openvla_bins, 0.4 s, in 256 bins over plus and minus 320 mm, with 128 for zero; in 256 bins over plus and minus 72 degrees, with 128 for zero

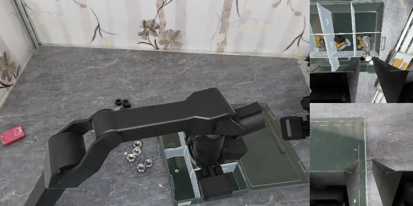R 415 78 766, -20 18 96, 98 -3 21, 22. L 117 165 633, 7 62 78, 17 76 -63, 22. Camera 701, 0 -64 -76

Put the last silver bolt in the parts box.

128 128 128 128 128 128 67 128 132 133 128 128 128 43
